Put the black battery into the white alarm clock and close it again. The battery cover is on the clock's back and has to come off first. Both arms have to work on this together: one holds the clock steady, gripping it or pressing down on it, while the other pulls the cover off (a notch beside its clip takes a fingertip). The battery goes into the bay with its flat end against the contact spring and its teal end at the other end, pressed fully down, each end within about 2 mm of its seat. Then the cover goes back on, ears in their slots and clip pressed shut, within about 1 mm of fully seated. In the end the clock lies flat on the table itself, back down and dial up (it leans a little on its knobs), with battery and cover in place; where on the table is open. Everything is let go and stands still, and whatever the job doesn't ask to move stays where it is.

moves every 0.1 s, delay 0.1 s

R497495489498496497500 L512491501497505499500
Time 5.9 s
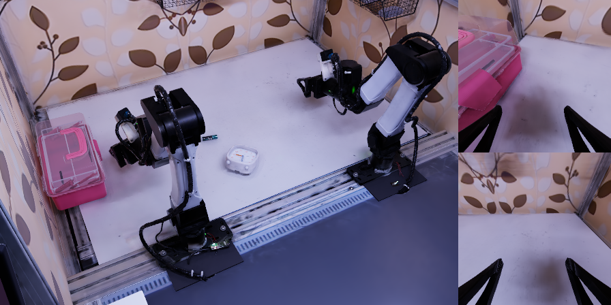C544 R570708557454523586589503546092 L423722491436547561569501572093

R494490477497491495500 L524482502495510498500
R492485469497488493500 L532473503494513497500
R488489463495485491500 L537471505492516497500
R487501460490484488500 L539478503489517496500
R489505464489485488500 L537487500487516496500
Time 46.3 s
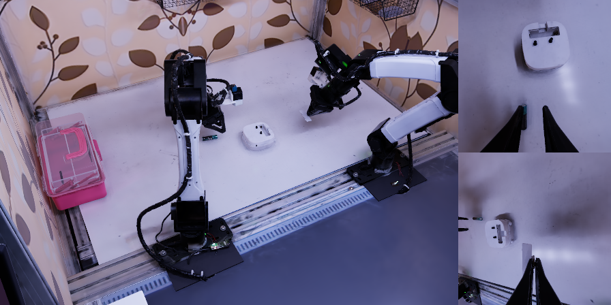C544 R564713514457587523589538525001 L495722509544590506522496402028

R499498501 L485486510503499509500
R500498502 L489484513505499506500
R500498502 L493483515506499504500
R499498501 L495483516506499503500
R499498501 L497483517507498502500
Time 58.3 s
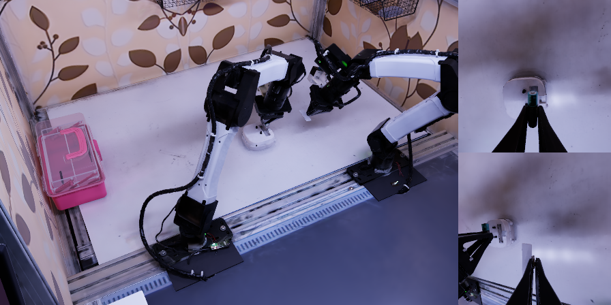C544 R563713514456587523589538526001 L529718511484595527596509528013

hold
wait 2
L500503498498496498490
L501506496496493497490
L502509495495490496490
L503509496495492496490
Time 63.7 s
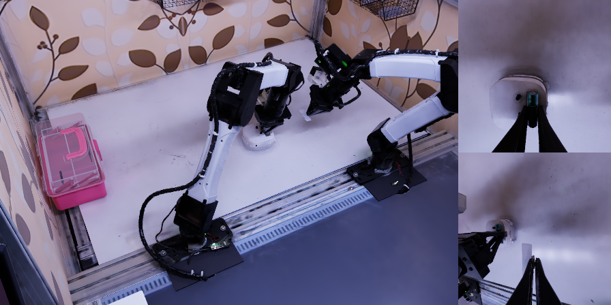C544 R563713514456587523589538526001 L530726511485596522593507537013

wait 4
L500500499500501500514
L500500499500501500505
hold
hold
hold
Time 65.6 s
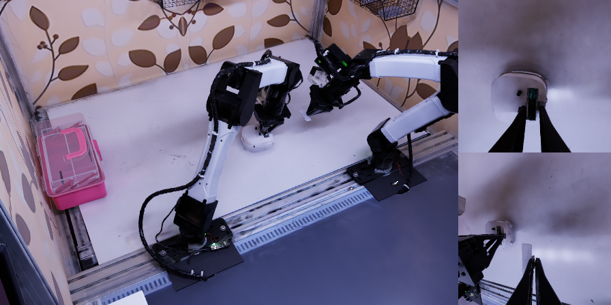C544 R563713514456587523589538526001 L530724508488598515593506535018

L504486499486499488500
L505488496486500487500
L505490498490500490500
L504491499495501494500
L504492501499501497500
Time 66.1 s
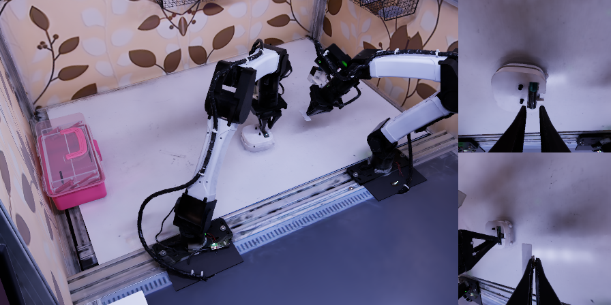C544 R563713514456587523589538526001 L530722507500600498593500536018

L504492504
L504492507
L503492508503500499500
L503493508503500499500
L501497505
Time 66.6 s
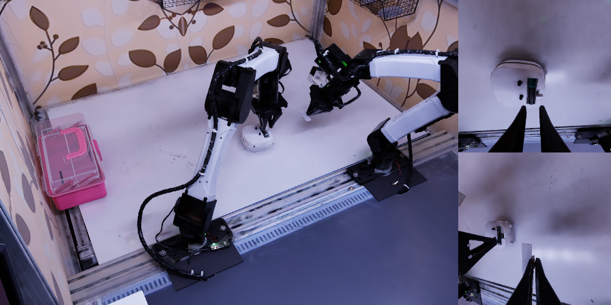C544 R563713514456587523589538526001 L531720507503600497593499536018

L500500502
hold
hold
hold
hold
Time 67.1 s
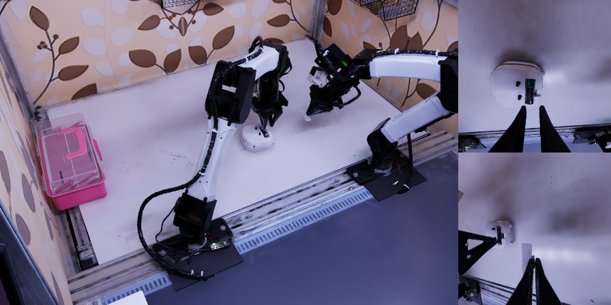C544 R563713514456587523589538526001 L531720508503600497593498535018

hold
L499502499500502500482
L498504497500503501482
L498504497500504501495
L497506495500505501500
L497506495501505500500
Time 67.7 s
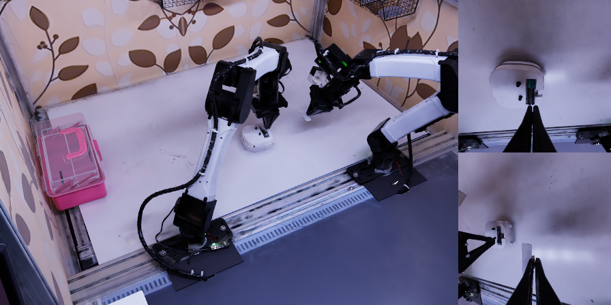C544 R563713514456587523589538526001 L531721507502600496594499533000

L497505495502505500500
L499498499503503500500
L501492502504502499500
L500492502504501499500
L500492503504501499500
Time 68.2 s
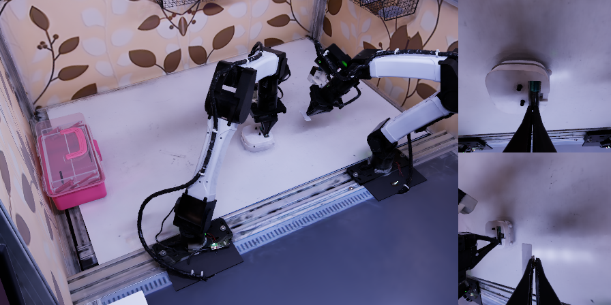C544 R563713514456587523589538526001 L530724505501600494595501530000

L500492502504501499500
L500492502504501499500
L500493502
L500495501
L500497501
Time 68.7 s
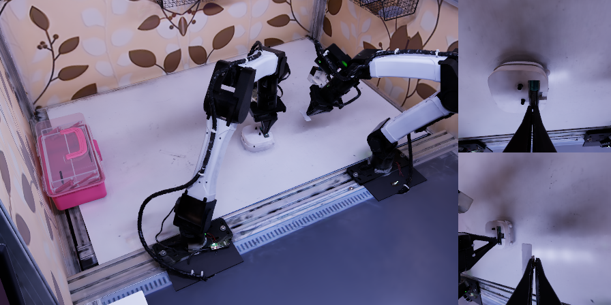C544 R563713514456587523589538526001 L530722506502600497596499529000

hold
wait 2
L501501498
L501503498499500500500
L501504497
L502504498
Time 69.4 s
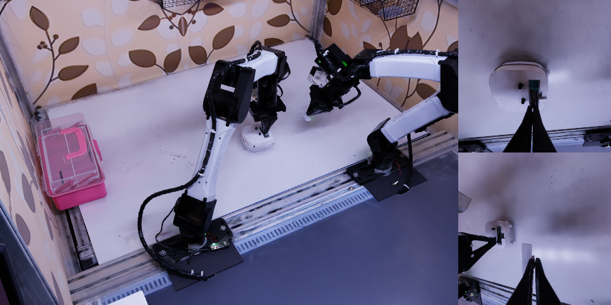C544 R563713514456587523589538526001 L530723506502600497596499529000

L502507498
L503508499
L503509499
L503511499
L502514499
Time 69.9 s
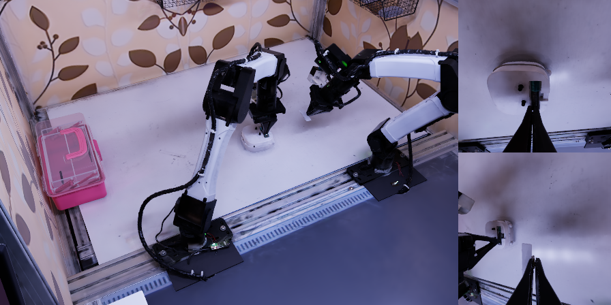C544 R563713514456587523589538526001 L529724505502600498596499529000

L502516499
L502519499
L502521499
L502521499497499501500
L502523499497499501500
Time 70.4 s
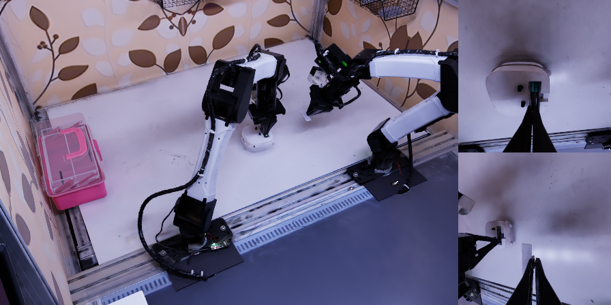C544 R563713514456587523589538526001 L529724505503600499596498529000

L502526500497499502500
L502526499497500502500
L502525499497500502500
L502525500497500502500
L502525500497499502500
L502525499497499502500
L502525500497499502500
L502524500497499502500
L501524500497499502500
L501524500497499502500
L502524500497499501500
L501524500497499501500
L501523500497499502500
L501523500497499502500
L501523500497499502500
L501523500497499502500
L501523500497499502500
L500500500500500500500
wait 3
L500504500
L501507500
L501509501499500501500
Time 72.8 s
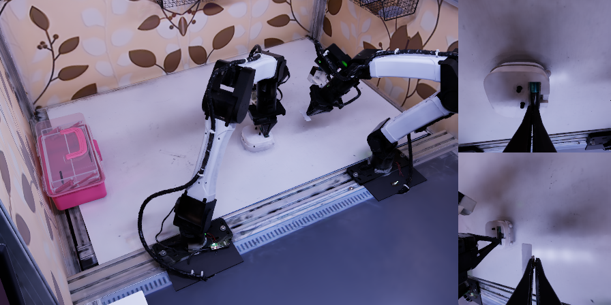C544 R563713514456587523589538526001 L530725505503600499596498528000

L501512501
L502515501
L502517501498500501500
L502520501
L502523501497500501500
L503525502497500502500
L503528502497500502500
L503528502497500502500
L503528502497500502500
L503528502497500502500
L503528502497500502500
L503527502497500502500
L503527502497500502500
L503527502497500502500
L503527502497500502500
L503527502497500502500
L503527502497500502500
L503528502497500502500
L503527502497500502500
L503527502497500502500
L500500500500500500500
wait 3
L500504500
L501507500
L501510500499500501500
L501513501
L502516501498500501500
L502519501
L502521501497500501500
L502524501497500502500
L503527501496500502500
L503530502496500502500
L503530502496500502500
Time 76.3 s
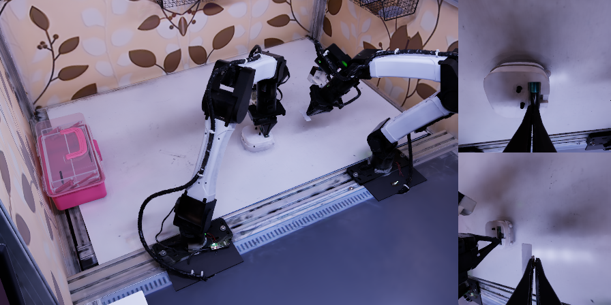C544 R563713514456587523589538526001 L530725505503600499596498528000

L503529502496500502500
L503528502497500502500
L502523500497500501500
L502523500497500501500
L502523500497500501500
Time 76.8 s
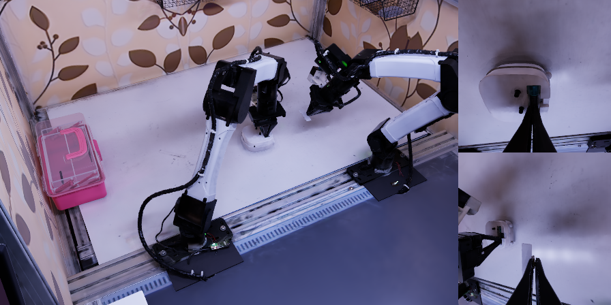C544 R563713514456587523589538526001 L530727505502600499596498528000

L502523500497500501500
L502523500497500501500
L502523500497500501500
L502523500497500501500
L502523500497500501500
L502523500497500501500
L502523500497500501500
L500500500500500500500
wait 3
L500494500
L500487500
L500480500
L501473501
L494473499505506498500
L487476495509512496500
L483477493513517493500
L484472501518519491500
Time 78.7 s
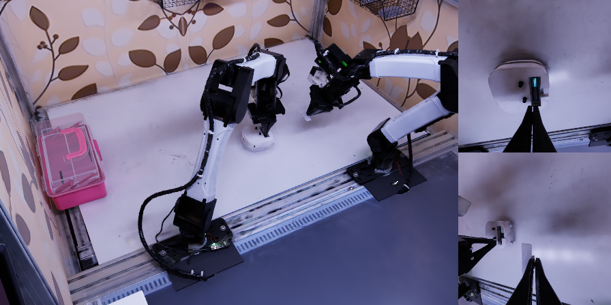C544 R563713514456587523589538526001 L528723503503600501598496522000

L487472510522520488540
L491476511522521488540
L493479510522523488540
L496480511522523487540
L497479511523524487540
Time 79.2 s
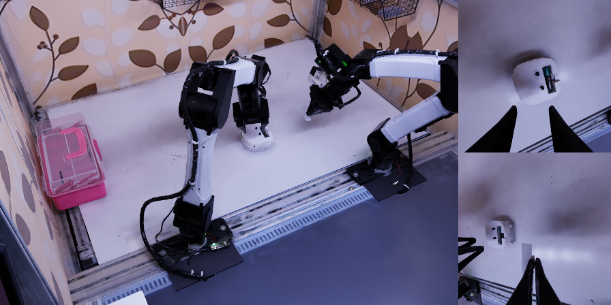C544 R563713514456587523589538526001 L520718501515597518599485498056

L497478512523524487526
L499478512524525487510
L500479512524525486500
L501480510524525486500
L501480510524525486500
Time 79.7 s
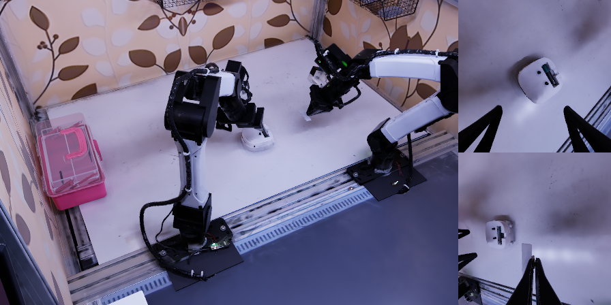C544 R563713514456587523589538526001 L514717501533589531593476471091

L502479510525526487500
L503479510526526487500
L504480509526526487500
L504480508527527486500
R485500498501500499500 L505480507527526486500
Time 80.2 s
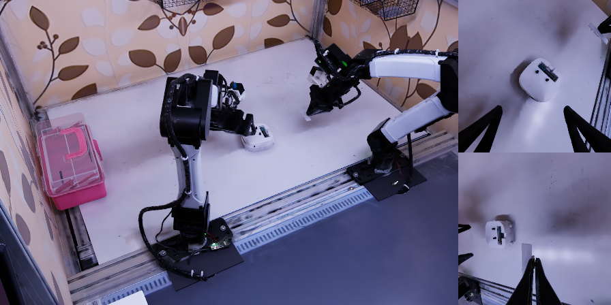C544 R563713514456587523589538526001 L510718501552577537579473445091

R471500496502500497500 L505482507527526486500
R471499497502500497500 L508484505521521489500
R466492503505503498500 L507488505520521489500
R464489506506505499500 L506491503520522489500
R469490505506504499500 L504492502517518490500
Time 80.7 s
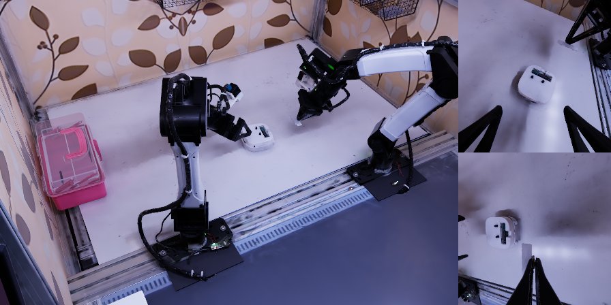C544 R554715510461590520590533529001 L509716502568562539562480424091

R470494505505504499500 L504494501516518490500
R473497505505504498500 L506492500517518490500
R471498503505503497500 L504493501516517490500
R479497504504503499500 L504491502513513492500
R484498505504504499500 L504489502513512492500
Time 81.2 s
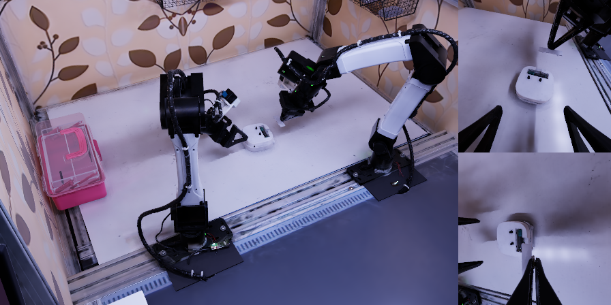C544 R542715510464591522591529530001 L508719502578552534547486413091

R487500505504504499500 L504488503513512492500
R485502504504502499500 L502489504512511492500
R487502503504502499500 L502489505510509493500
R488500504504502500500 L503487505509508493500
R488499504504502500500 L502487504509508493500
